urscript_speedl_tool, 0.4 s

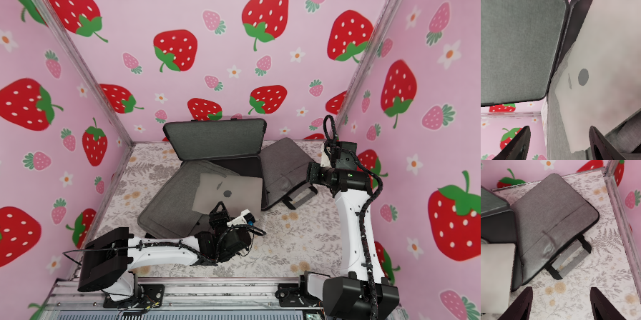R 260 610 431, -1 76 65, 98 12 -13, 60. L -80 731 350, -5 30 95, 28 92 -27, 59. Camera 879, -2 78 63, 100 2 0

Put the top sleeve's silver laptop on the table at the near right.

speedl(in_tool([-0.098, -0.091, 0.005, 0.18, -0.12, 0.12]), a=5) # right
rq_move(91) # right
speedl(in_tool([-0.032, -0.013, 0.019, -0.23, -0.10, -0.37]), a=5) # left
rq_move(90) # left
